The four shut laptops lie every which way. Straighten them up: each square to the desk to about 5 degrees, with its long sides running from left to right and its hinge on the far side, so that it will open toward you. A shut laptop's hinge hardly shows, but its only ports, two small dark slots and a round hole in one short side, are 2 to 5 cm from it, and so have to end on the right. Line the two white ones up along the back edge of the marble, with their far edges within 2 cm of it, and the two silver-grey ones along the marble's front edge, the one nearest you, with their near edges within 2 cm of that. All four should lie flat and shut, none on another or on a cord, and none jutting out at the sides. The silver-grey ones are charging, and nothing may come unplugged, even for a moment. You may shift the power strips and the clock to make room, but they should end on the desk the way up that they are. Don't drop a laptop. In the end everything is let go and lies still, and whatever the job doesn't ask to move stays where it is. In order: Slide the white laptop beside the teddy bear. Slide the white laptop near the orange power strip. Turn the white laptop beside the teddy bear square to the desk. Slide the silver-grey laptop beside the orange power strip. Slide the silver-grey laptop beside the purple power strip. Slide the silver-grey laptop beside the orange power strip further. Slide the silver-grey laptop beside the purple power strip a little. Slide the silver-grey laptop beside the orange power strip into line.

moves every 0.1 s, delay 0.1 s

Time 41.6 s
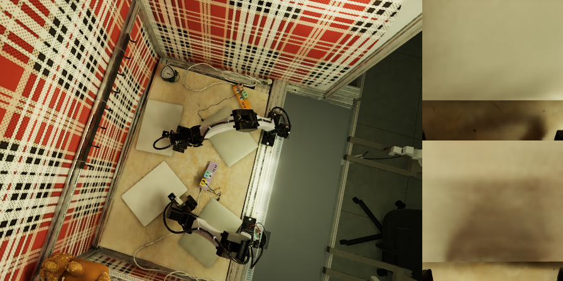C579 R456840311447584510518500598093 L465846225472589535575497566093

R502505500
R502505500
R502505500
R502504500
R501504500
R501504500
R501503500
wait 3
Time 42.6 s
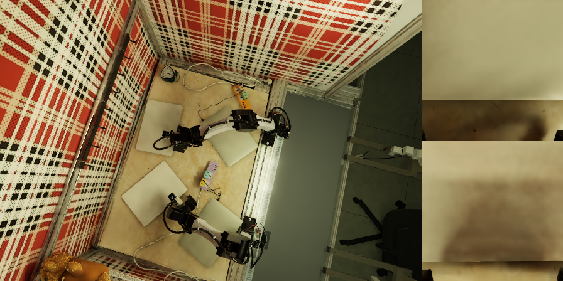C579 R457841311448585510518500598093 L465846225472589536575498566093

R504505499499501497500 L494503505500499503500
R508510498498501494500 L490507509500499505500
R508515498498500494500 L488507510500499504500
R506517498498500496500 L489508511
R504512498 L492510507
R500511499 L491507506
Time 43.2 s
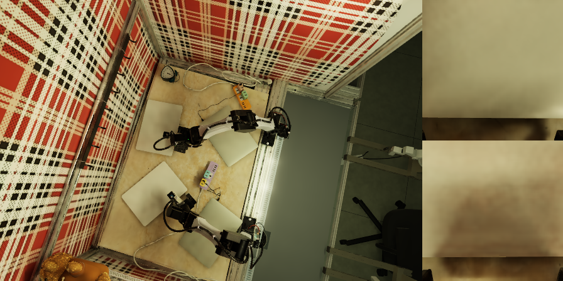C579 R458845311452587510518499598093 L463847228468588536576500566093

R498511499 L490503506
R497512500 L490501507
R494508500 L492503505
R490503501 L494505503
R491502501 L495506502
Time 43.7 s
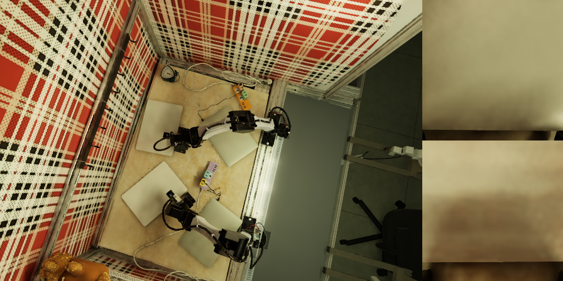C579 R458848311453588510518499598093 L461846229468587537575500566093

R492502501 L495505502
R493501501 L495505502
R494501501 L495504502
R494501501 L495503502
R494501502 L495500503
